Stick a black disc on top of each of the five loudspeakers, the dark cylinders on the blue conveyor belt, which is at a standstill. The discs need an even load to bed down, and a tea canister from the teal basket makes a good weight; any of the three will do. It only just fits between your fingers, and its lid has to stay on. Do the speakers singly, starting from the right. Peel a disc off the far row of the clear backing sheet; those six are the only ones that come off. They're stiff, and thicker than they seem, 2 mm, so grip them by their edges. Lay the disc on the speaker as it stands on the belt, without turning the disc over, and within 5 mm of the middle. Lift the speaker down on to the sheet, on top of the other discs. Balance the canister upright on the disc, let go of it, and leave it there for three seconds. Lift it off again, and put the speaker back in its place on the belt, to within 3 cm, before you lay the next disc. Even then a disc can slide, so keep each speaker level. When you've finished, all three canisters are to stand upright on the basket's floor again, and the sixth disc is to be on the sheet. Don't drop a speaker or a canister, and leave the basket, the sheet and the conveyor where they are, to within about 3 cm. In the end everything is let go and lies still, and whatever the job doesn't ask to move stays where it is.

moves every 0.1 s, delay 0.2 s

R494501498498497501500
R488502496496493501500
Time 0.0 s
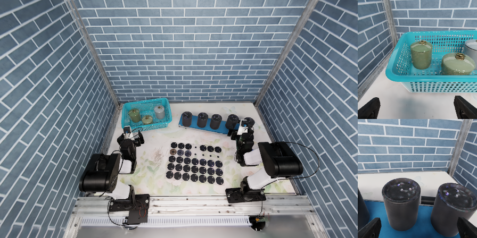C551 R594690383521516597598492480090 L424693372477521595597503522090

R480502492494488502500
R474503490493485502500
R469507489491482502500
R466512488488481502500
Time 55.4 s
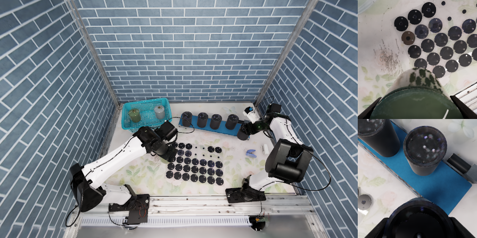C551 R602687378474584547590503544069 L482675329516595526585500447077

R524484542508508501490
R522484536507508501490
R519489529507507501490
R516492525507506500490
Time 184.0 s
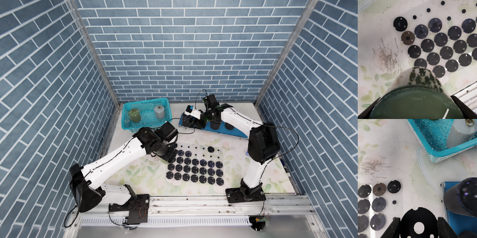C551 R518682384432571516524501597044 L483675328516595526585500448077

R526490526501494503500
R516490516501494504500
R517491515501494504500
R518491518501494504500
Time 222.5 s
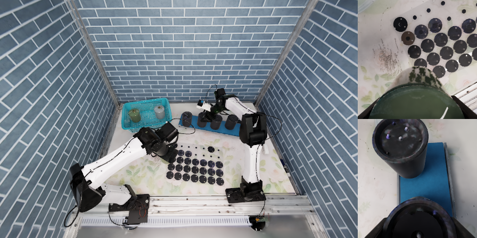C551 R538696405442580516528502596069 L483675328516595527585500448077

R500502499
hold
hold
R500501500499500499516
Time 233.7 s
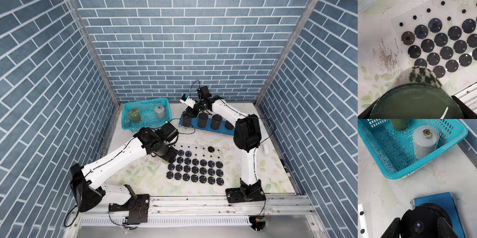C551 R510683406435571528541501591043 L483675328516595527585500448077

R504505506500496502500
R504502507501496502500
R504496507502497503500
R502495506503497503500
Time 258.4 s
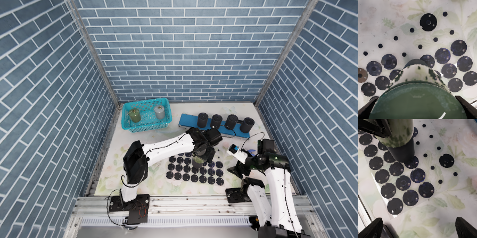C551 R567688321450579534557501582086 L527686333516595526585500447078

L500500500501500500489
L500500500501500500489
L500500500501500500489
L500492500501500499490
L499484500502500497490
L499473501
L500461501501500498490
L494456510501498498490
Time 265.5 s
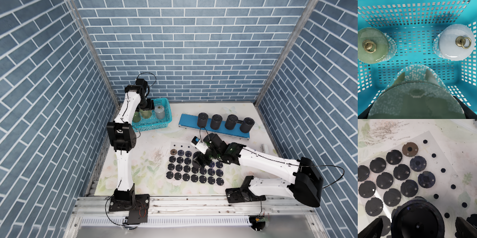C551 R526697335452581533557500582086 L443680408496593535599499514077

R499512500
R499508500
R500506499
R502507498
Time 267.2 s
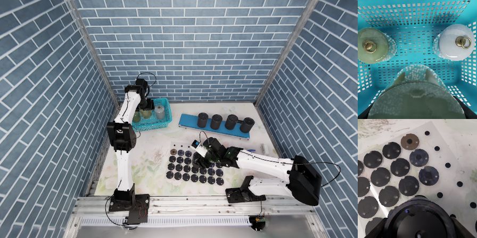C551 R526702334451581533557500582069 L443680408496593535599499514077

R492441514502499502490
R490450527502498502490
R492467537
R493483540500496499490
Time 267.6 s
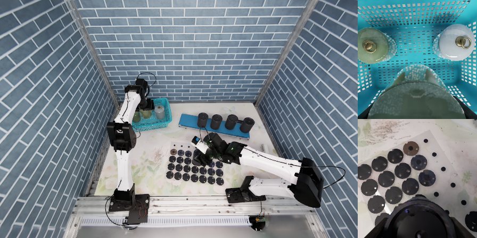C551 R525689337451580534557500582069 L443680408496593535599499514077

R490487540500494501490
R485482541502492503490
R482478546504492505490
R484477533505492506490
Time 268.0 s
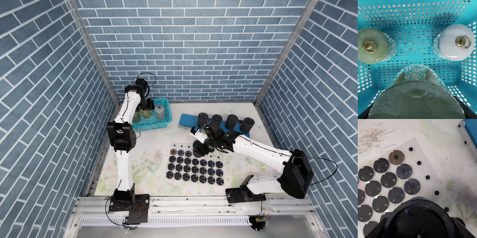C551 R525690350456584531559501581069 L443680408496593535599499514077

R484479533504492506490 L500505500
R484479536504492506490 L500511500499500500490
R482479547504493506490 L500516500
R486480536504494505490 L500515499
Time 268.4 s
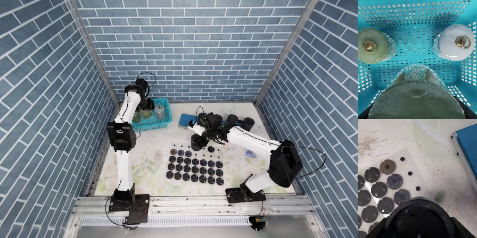C551 R522689360455584529556501583069 L443681409496593536599499514077

R486480534504493505490 L500516499
R486480536504493505490 L500514500500500500490
R484481545503493505490 L500516500
R488483535503494505490 L500509500
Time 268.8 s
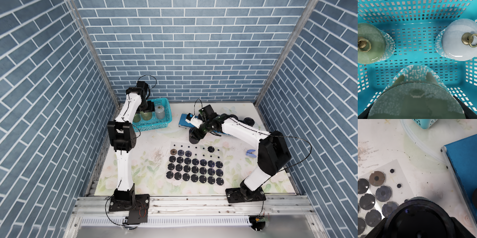C551 R520688372453584528554501584069 L443687408496594533599500514077

R489483533503494504490 L501509501
R488483533502493504490 L501509501501500500490
R485482543503493504490 L500513500
R489483533503494505490 L500509499
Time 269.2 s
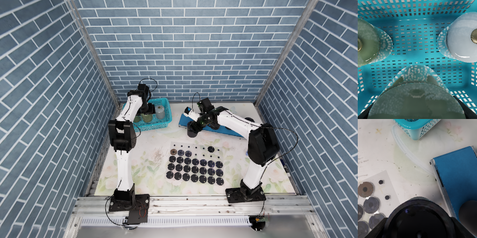C551 R517688383453584528552501585069 L443692408496595532599500514077

R492485531502494504490 L500512498
R491485531501493504490 L500513499
R488484538501493504490 L500514499500500500490
R491486531502494504490 L500510499
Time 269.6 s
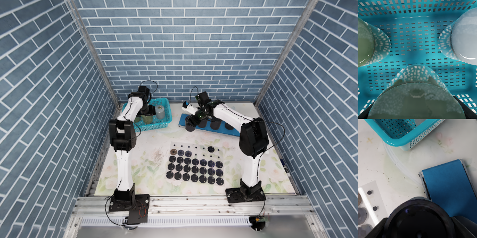C551 R515687395451583527550501587069 L443696409495595531599500514077

R494493520501495503490 L501509500
R495498513500494503490 L500514499
R493499514500495504490 L500517497
R494498515501495504490 L500515497
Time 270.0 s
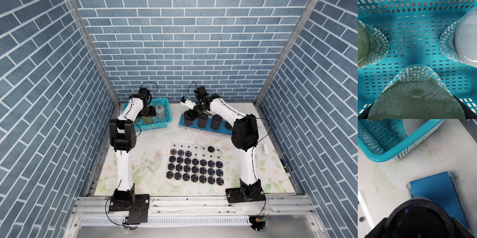C551 R513688404451583527549500587069 L443699409496595532599500514077

R495496513501496504490 L500511498
R496491511502496505490 L500509499
R495490508503496505490 L500510498499500500490
R495491506503496505490 L500511497
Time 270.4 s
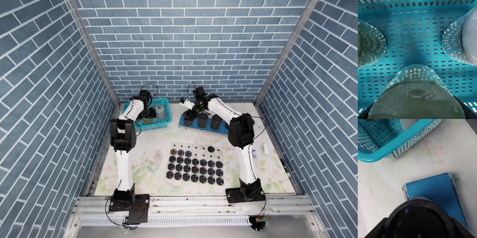C551 R513692407451584525548501588069 L443702409496595532599500514077

R495493506503496505490 L500513497
R495496506502496505490 L500516496
R495497506502497505490 L500515495
R496497505502497505490 L500514495
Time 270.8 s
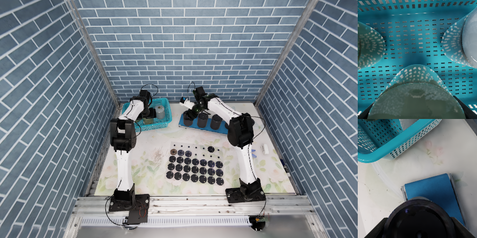C551 R512692407451583525547501588069 L443703409496594533599500514077

R496496505502497505490 L500512496
R496494505502497505490 L500511496
R496492505502497505490 L500511496
R496492505502497505490 L500510495
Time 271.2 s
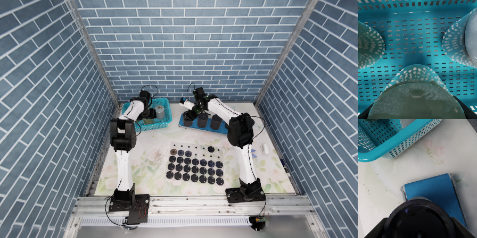C551 R512694407451583525547501588069 L443704409496594533599500514077

R497493505502497504490 L500506497
R497494504502498503490 L500503499
R497495503
R497494502
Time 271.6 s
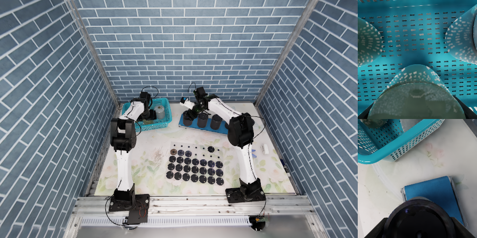C551 R512693408448582525545502589069 L443706408496595531599500514077

R498494502
R499496501
hold
hold
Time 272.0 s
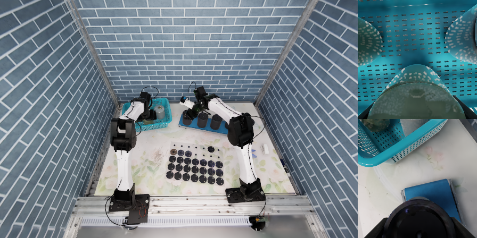C551 R511692409446581525545502590069 L443706408495595531599500514077

hold
R500504499 L500502500
R500507499 L500505500
R501510499 L500508500
R501512499 L500509499
R502514497 L500510499
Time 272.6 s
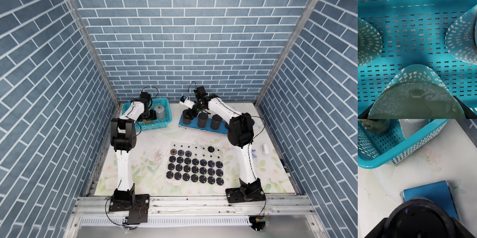C551 R511692409446580526545501590069 L443707409496595531599500514077

R501514497 L500509499
R502514497 L501507500
R502512497 L501505500
R501509498 L500503500
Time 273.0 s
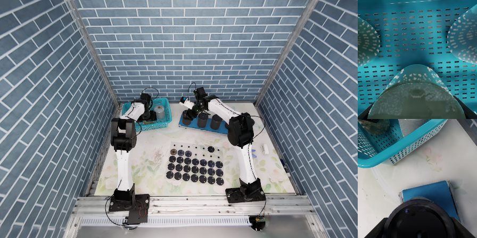C551 R511694409446580526545501590069 L443709408496595531599500514077

R501508497 L500502500
R502508497 L500502499
R502508497 L500502499
R502508496 L500502499
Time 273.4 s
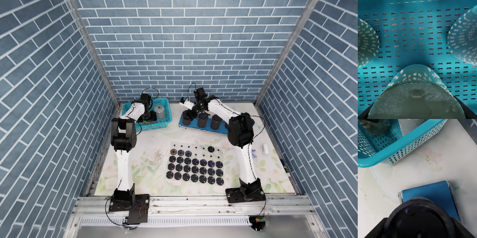C551 R511694410446580527545500590069 L443709408496595531599500514077

R502507497
R501505497
R501502499
hold
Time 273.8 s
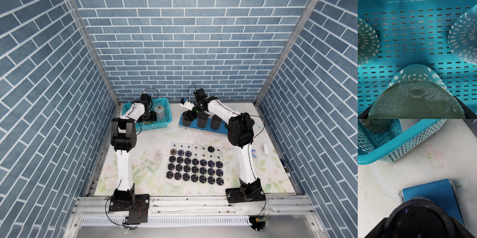C551 R511696409446580525545501590069 L443710408496595531599500514077

hold
R500501499500500499516 L500500500499500500514
R500501500500500500516 L500500499499500500513
R501501500499500499511 L500500499499500500510
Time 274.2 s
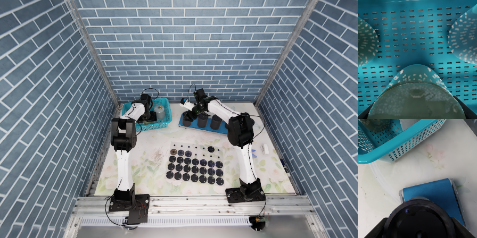C551 R511696409446580526545501590072 L443710408496595531599500514079

R502502498
R502503497
R502503497
R502493498500500500500 L500491499501500500500
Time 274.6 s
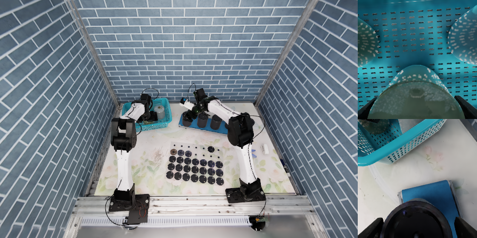C551 R511696409446580526545501590084 L443710409496595531599500514089

R501484498502500501500 L500483498503500500500
R501469498506500503500 L500469499506500500500
R501456498508500504500 L500455500509500499500
R501445497510500505500 L500443500512500499500
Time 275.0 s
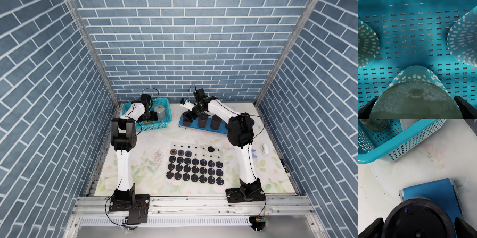C551 R511696409446581525545501590084 L443709409496595532599500514089

R502440497511500505500 L500438500513500499500
R502449496510500504500 L500449498511500499500
R502460497508500503500 L500462497508500499500
R501473498505500502500 L500477497504500499500
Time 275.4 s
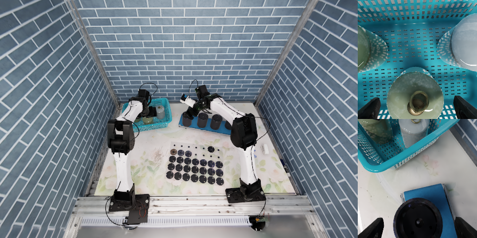C551 R512683408443576532545496589084 L443694410497590543599497514089

R501481499504500501500 L500485497
R501484499503500501500 L500486497
R501483499504500501500 L500486498
R501483500504500501500 L500486498
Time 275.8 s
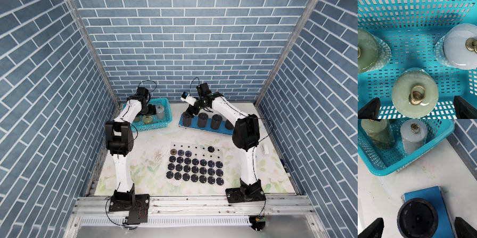C551 R512680408443575533545495589084 L443692410497590544599497514089

R501483500504500502500 L500486499503500500500
R501484500504501501500 L500487499
R501486500503501501500 L500491500
R501491500 L500498500
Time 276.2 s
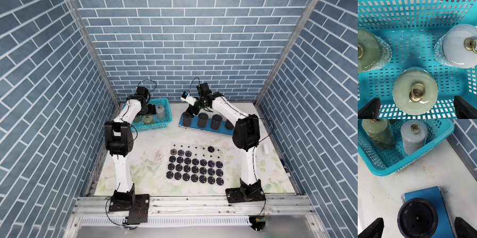C551 R512678408442574534545494589084 L443689410497589545599496514089

R501499502 L500503500
R500503502 L500504500
R500503502 L500504500
R501503502 L500504500
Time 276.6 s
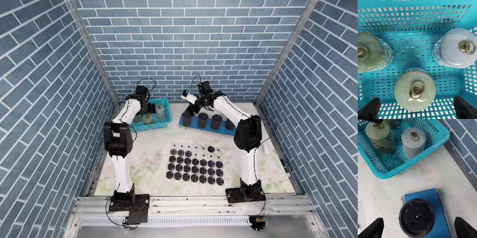C551 R512675408442573536545492589084 L443688410497588546599496514089

R501503502 L500503500
R500503502 L500503500
R499503501 L500503500
R499503501 L500503500
R500504501 L500503500
R500504501 L500503500
R500503501 L500503500
R499503500 L500503500
R499503500 L500503500
R499504500 L500503500
R500504501 L500503500
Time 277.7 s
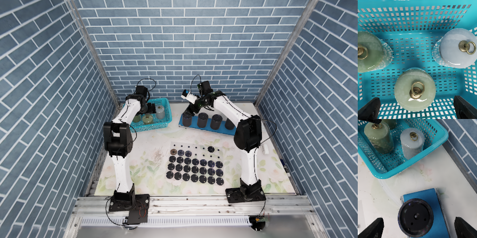C551 R512675408442573536545492589084 L443688410497588546599496514089

R500504500 L500503500
R500503500 L500503500
R500503500 L500503500
R500502500 L500503500
R500502500 L500503500
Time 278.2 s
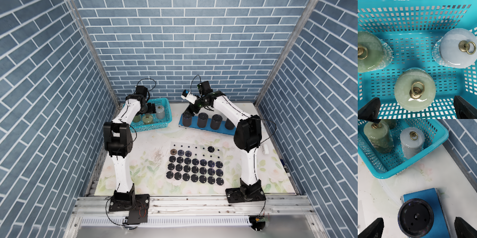C551 R512675408442573536545492589084 L443688410497588546599496514089

done
